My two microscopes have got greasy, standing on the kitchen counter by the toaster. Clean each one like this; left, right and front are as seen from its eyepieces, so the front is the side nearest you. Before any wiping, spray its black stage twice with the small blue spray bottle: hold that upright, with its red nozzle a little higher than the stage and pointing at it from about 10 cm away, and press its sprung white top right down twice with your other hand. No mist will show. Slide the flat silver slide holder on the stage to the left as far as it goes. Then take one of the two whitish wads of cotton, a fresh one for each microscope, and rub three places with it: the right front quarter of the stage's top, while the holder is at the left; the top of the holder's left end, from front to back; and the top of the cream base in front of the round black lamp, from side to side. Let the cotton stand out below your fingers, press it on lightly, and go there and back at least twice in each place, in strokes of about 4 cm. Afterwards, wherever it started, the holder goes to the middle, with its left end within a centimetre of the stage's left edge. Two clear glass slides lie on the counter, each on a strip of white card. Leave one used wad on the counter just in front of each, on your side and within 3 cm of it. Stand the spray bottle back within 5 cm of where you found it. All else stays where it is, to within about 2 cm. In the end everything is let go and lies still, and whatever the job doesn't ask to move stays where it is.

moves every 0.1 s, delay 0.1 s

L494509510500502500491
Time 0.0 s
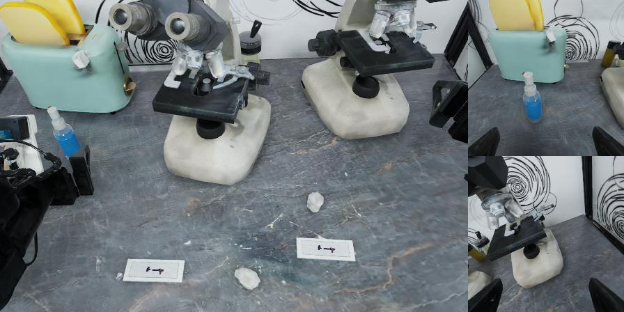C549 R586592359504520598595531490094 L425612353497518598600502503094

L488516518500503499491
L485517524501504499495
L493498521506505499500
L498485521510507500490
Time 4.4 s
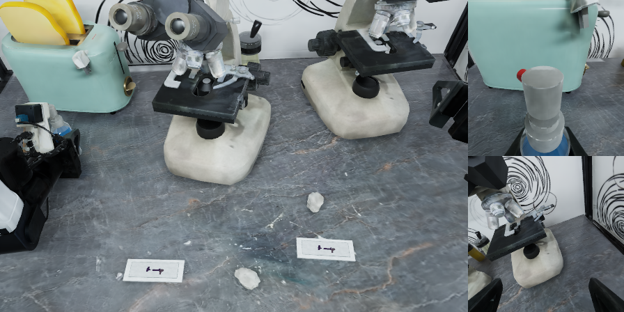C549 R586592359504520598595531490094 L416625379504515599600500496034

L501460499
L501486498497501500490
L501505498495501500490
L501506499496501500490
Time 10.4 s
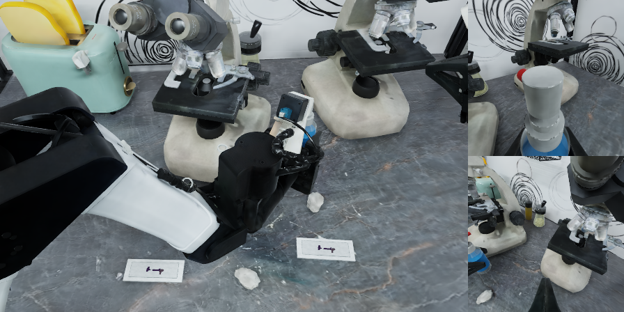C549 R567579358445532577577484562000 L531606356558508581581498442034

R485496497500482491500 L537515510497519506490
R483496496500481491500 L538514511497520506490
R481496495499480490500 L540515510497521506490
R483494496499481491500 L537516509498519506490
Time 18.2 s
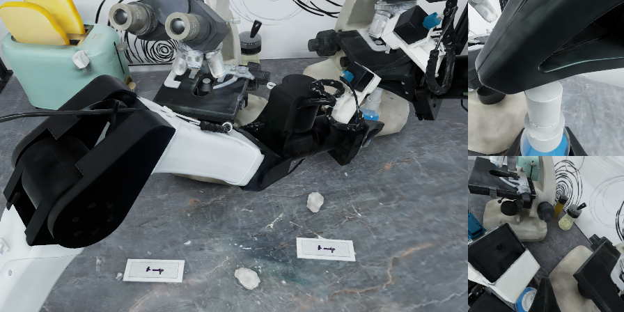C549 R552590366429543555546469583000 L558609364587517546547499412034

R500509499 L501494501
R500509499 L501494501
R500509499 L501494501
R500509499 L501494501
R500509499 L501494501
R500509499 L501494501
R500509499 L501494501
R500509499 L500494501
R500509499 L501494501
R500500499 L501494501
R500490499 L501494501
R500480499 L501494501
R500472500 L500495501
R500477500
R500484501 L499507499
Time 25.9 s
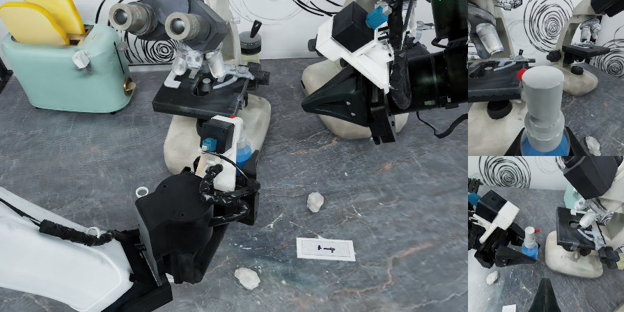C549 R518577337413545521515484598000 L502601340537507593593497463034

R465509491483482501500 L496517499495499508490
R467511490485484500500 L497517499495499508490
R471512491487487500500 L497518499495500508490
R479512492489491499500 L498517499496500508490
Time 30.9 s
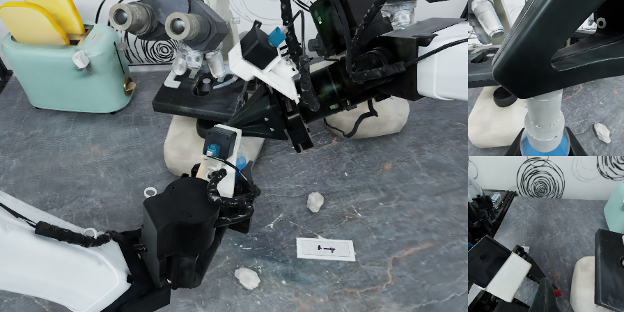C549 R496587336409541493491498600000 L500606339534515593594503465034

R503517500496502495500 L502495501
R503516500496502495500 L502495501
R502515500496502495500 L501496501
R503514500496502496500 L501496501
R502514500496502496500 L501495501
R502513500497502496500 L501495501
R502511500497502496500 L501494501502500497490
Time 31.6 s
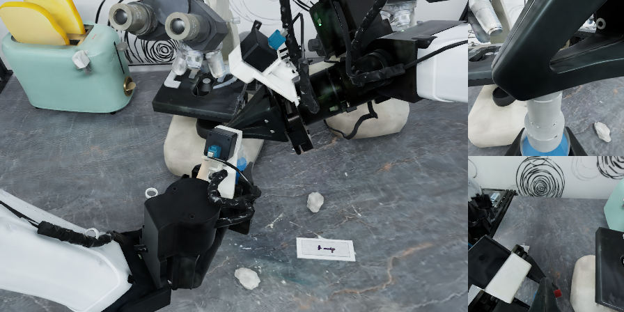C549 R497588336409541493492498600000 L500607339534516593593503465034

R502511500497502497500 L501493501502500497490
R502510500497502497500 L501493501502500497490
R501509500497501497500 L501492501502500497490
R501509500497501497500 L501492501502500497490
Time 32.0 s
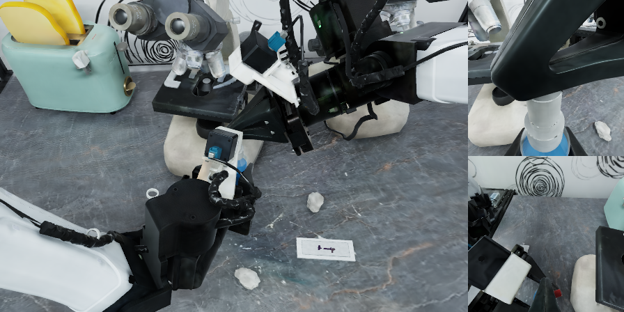C549 R497588336409542493492499600000 L500607339534516592593504465034

R501509500497501497500 L501492501502500497490
R501509500497501497500 L501492501502500497490
R501509500497501497500 L501492501502500497490
R501509500497501497500 L501492501502500497490
R501509500497501497500 L501492501502500497490
R501509500497501497500 L501492501502500497490
R501509500497501497500 L501492500502500497490
R501509500497501497500 L501492500502500497490
R501498500497501497500 L501492500502500497490
R501488501497501497500 L501492501502500497490
R501479501497501497500 L501493501501500497490
R501473502498501497500 L500498500
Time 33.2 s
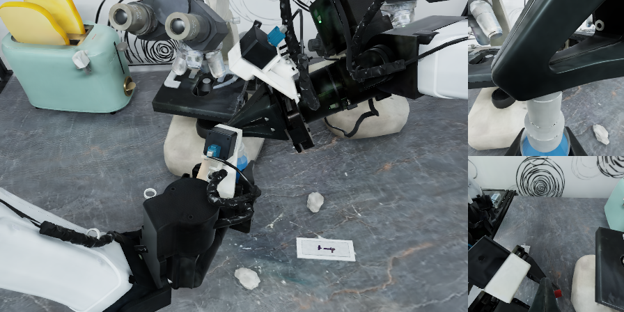C549 R497586336410542493492500600000 L501605339535513593593502464034

R501480501 L499504499
R500487501 L497510498497500504490
R501492502 L496513499497500505490
R500492502 L496515499497499506490
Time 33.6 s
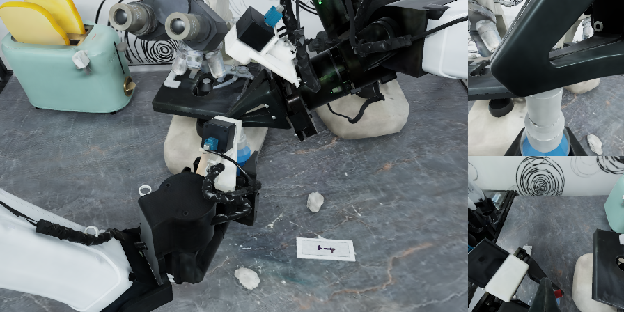C549 R497582335411545493493503600000 L502601340537509593593498463034

R500491502 L496514499497499505490
R499490502 L496513499497499505490
R499497502502500502500 L496511499498499504490
R499505502502500502500 L496509499498499503490
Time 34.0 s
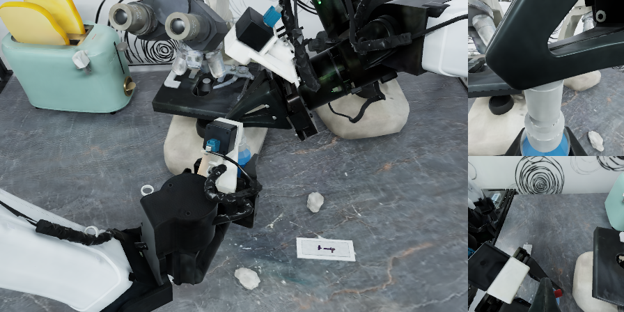C549 R497583336412546493494504600000 L502603340537511592593500463034

R499510502502499502500 L496508499498499503490
R499513502502499502500 L496508499498499502490
R499512501502499503500 L497505499
R499508501502499503500 L498501500
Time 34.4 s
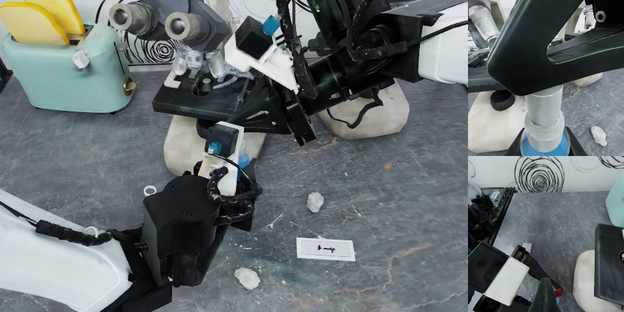C549 R497586336412546493494504600000 L501605339536514592593502463034

R499507502 L499498501
R500507502 L500496501
R500510502 L501495501
R500512501 L501495500
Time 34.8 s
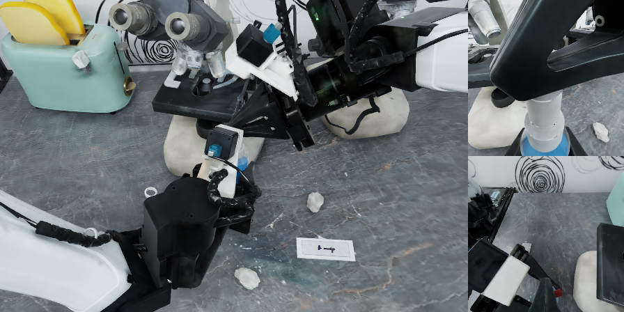C549 R497587336411545492493502600000 L500606339535515592593503464034

R500512500 L502495501
R501512501 L502495501
R502511501 L503494501
R502511501 L503494500
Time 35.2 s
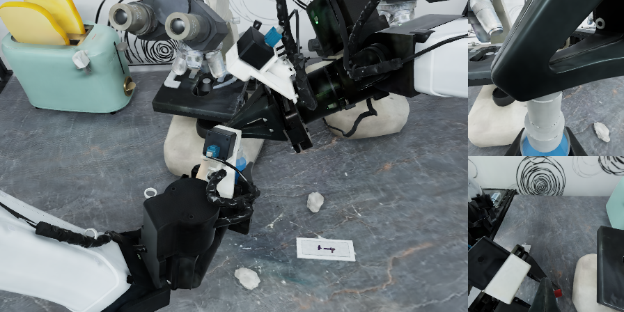C549 R496587336410543492492501600000 L500607339535516592593503465034

R502511500 L503494500
R502511500 L503494501
R502511500498502498500 L503495501
R502511500498502497500 L503495500
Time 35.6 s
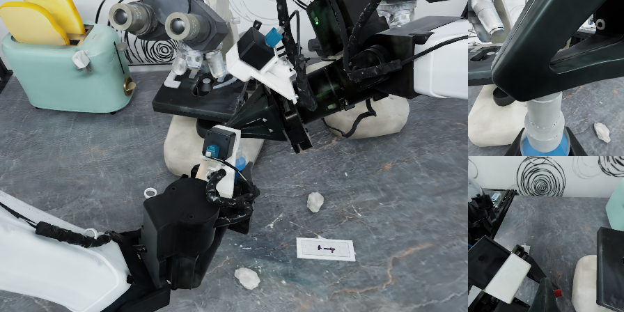C549 R496587336410542492491500600000 L500606339534516593594502465034

R503511500498502497500 L504495500
R504511501498502497500 L504495500
R503511501498502497500 L503495500
R503511500498502497500 L503495500
R503511500497502497500 L503495500
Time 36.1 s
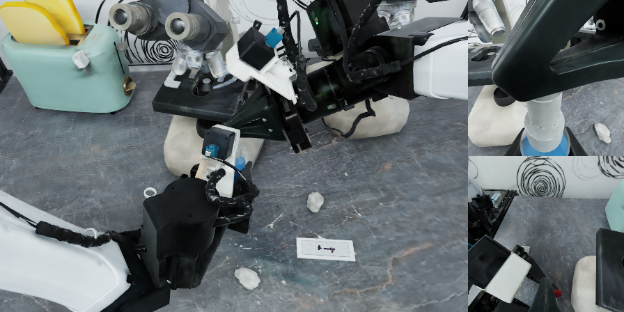C549 R496587336409542492491499600000 L500606339534515593594502465034

R504511501497502497500 L502496500
R504512501497502497500 L502496500
R503512500498502497500 L502496500
R503512500497502496500 L502496500
R503512500497502496500 L502496500
R504512500497502496500 L502496500
R503512500497502496500 L502496500
R503512500497502496500 L502496500
R504512501497502496500 L502496500
R504512501497502496500 L502496500
R504497501497502496500 L502496500
R503482500497502496500 L502496500
R503471500498502497500 L502497500
R503479500499502498500 L486507506499498501490
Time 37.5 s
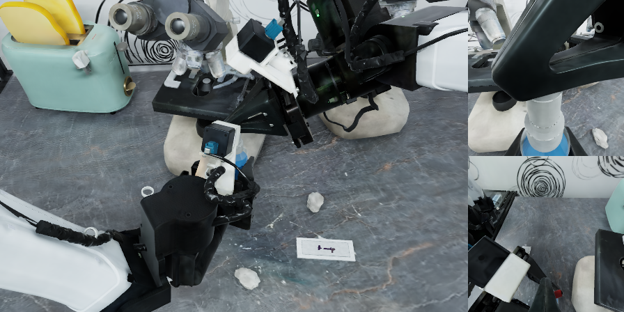C549 R496584336410543492492501600000 L501603340535511593594500465034

R503488500 L470520511497497505490
R502495500 L457528516496496506490
R501493500 L458529513495495507490
R501493499 L454528514495493505490
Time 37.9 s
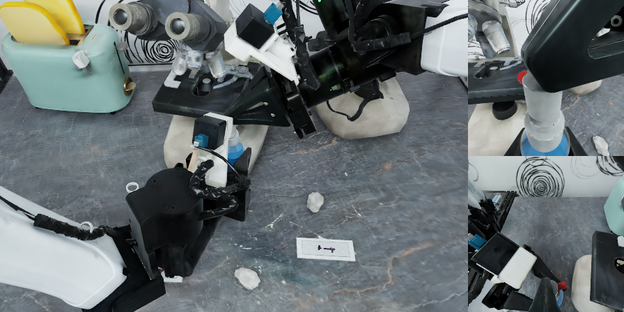C549 R497582336411546493493503600000 L497601343536507593593498464034

R499488500502499503500 L454533511494494507490
R497485500503498504500 L449549511490495511490
R497484500504498505500 L458555507487496514490
R502487499501502506500 L460556507486497513490
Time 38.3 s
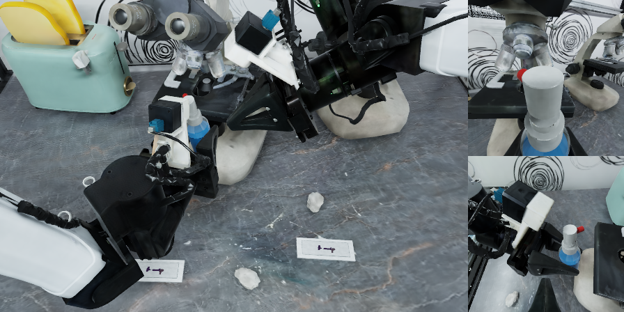C549 R498584336413548493495505600000 L483597350529498596596494471034

R508491497498505507500 L460557507486498513490
R513495494495508508500 L453561510485497513490
R510494495496506507500 L462561505484497513490
R504491498498503506500 L478561497483499513490
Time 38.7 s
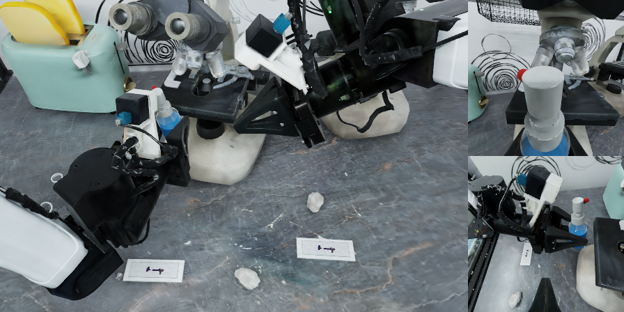C549 R500585335411546496500509600000 L474597355526495597596494474034

R500489503497505507500 L476561498482499512490
R502492506494508508500 L464563504481498512490
R503493504495507507500 L465565503480497512490
R502491506495508507500 L461566505480496512490
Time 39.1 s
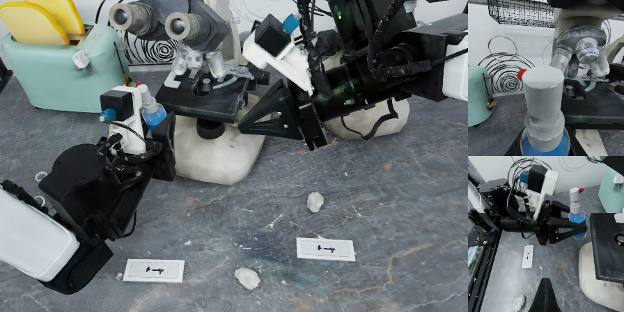C549 R501585336410543499507515599000 L468598358524494597597496476034

R501489505498505506500 L475564498480499511490
R502490506496508507500 L470564501479499510490
R503491508494510507500 L461564505479496509490
R504492509492512508500 L453564509479495508490
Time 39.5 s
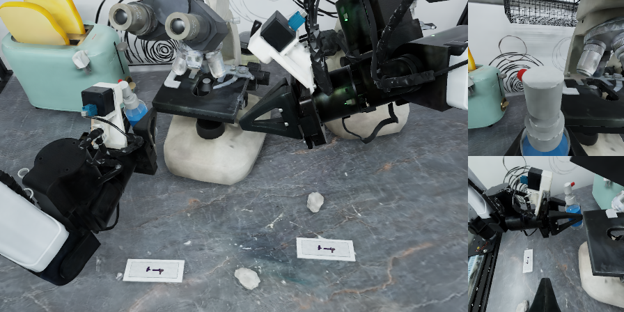C549 R502585337408540503513522597000 L460599362522494597598497478034

R502490509496509507500 L465564503479496508490
R502490507499507505500 L481560497479499507490
R502491509499508505500 L480556499480499506490
R504492510496511505500 L469556506480498505490
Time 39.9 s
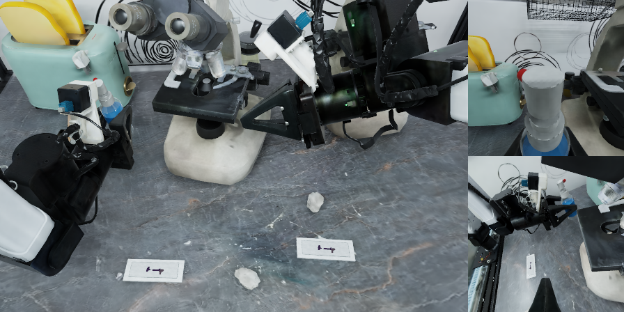C549 R502585339407536507519531593000 L451601366518495598598499482034

R505494513494513506500 L457557512479495504490
R505493512496511505500 L465557508479495504490
R505492513496512505500 L469557506479497503490
R505491513496513506500 L468560508477497502490
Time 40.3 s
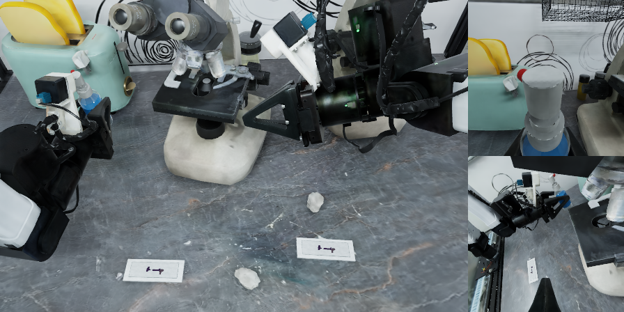C549 R503586341407534512526540588000 L440601371513494599599501487034

R505492514494515507500 L460562512477496502490
R505492512497512506500 L466561507477496501490
R505490513497512506500 L469565506476497500490
R505490514496513506500 L468567507475497499490
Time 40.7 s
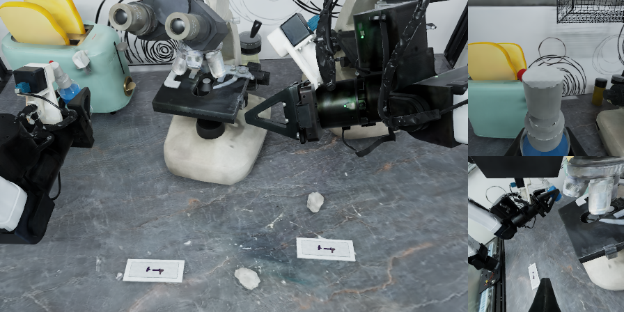C549 R503587343408533520534550580000 L429600376509492599600503491034

R506490515494515506500 L462567512475496499490
R505491512497512505500 L467566507475495498490
R504490509500509504500 L481566499474497497490
R505491511498512505500 L487577497474499497490
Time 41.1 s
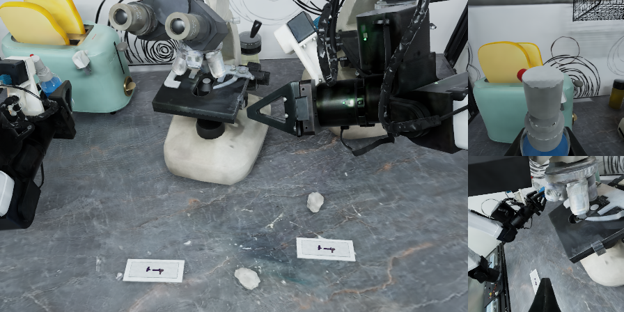C549 R504587345409532526540557572000 L420600381505491599600504495034

R504490509499510505500 L490577495474499497490
R504490507501508504500 L491573495475499497490
R505490511498511505500 L484574495477497496490
R506491514494515507500 L485576494479497496490
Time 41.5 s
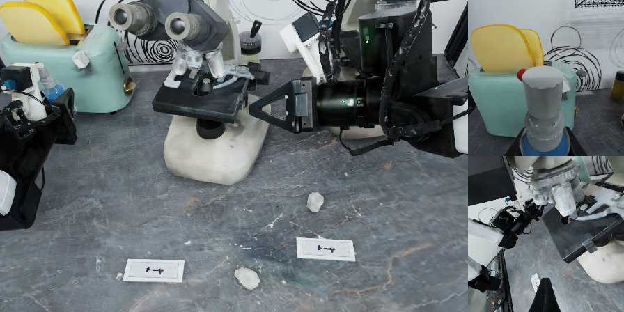C549 R505587347410532531544562565000 L420605383507495600600504493034

R505491512496514506500 L486576493479497496490
R506492514494516507500 L491577490479497496490
R506491516492518508500 L494564489482498496490
R506490517490521510500 L494558489484497496490
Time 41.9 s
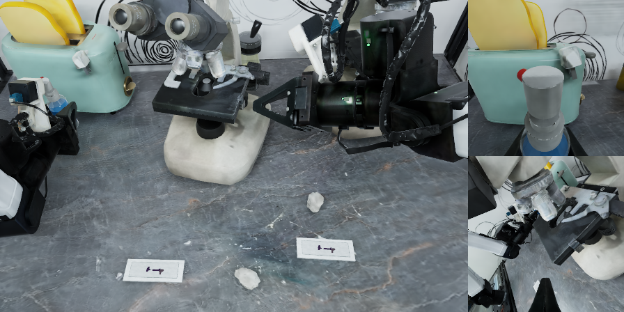C549 R507588351414533539550570552000 L417616384506501600600503494034

R507491518489522510500 L494548488486497497490
R508492519488523510500 L493539488489497497490
R509491520487524511500 L493533488490497497490
R509491520487524511500 L493532488490497497490
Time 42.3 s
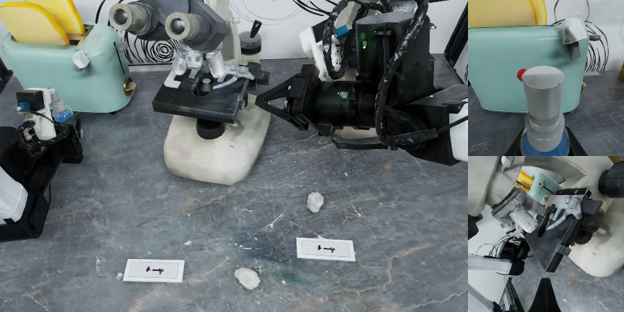C549 R508590355421535551553580527000 L418621384506506600600503494034

R508491521487524511500 L493531488490497497539
R508491522487524510500 L493531488490497497539
R508491523487524510500 L494529488491497497533
R508494523486524510500 L495529489490498497500
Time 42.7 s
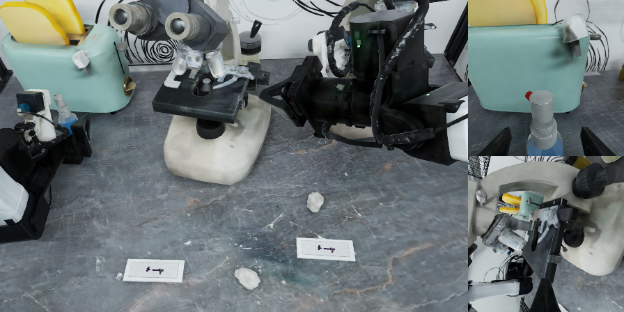C549 R510589359429537560550586506000 L417622383506505600600503494071

R509499522484524509500 L496519480489499498500
R509500521483524509500 L496506472490499498500
R508500524484524508500 L497496467491499499500
R507501524486522507500 L498488471493500499500
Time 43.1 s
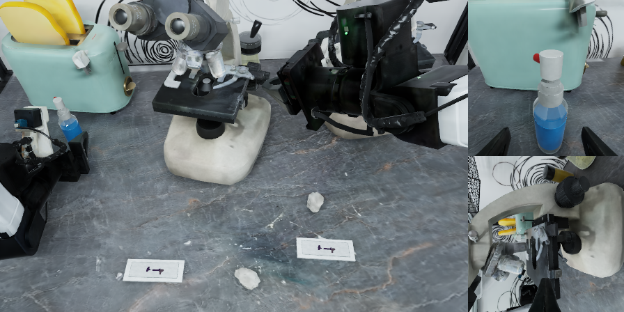C549 R511589364439543566542589481000 L416627376504513599600501496072

R506503522489519506500 L500494477492501499500
R503504520493514504500 L501506480489501499500
R501503518496510502500 L502515483487502499500
R498500518499506501500 L503518485486502499500
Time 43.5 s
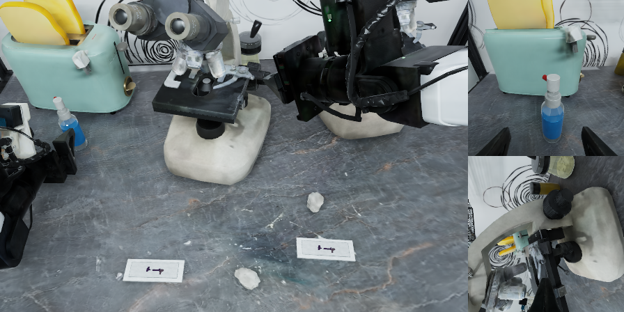C549 R512591370447549569533587464000 L415618369502510599600501498072

R498497517501505501500 L503518487487502499500
R498496516502504501500 L503517488487502499500
R499496515502504501500 L503517488487502499500
R499496515503504500500 L503517488487502499500
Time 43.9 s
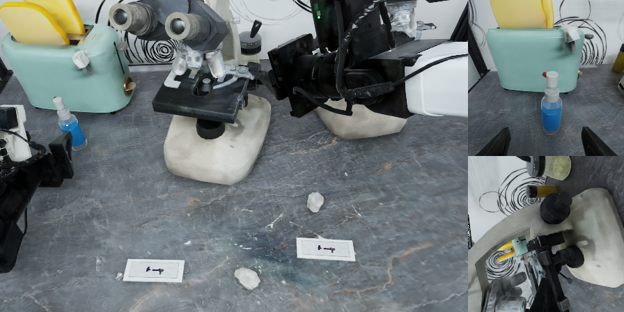C549 R511593373448551569532586460000 L414617366502512599600501497072

R499495516503504500500 L503518488488502499500
R500495514503503500500 L503520490488502499500
R501494511503503500500 L503521492488502499500
R502494508503503500500 L503520494489502500500
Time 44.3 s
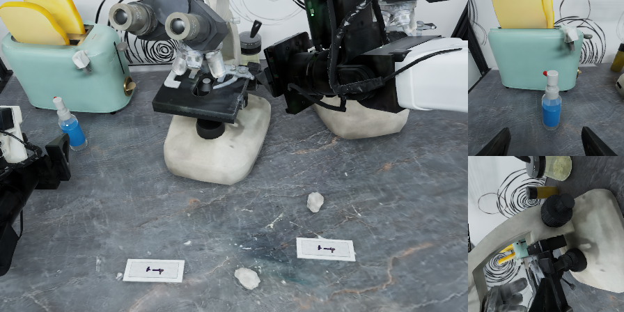C549 R510593375449551569531586459000 L414617364502514599600500497072

R501494507503503500500 L503519494490502500500
R501493508504503500500 L503519494490502500500
R502494508504503500500 L503519495490501500500
R502494507503502500500 L503518496490501499500
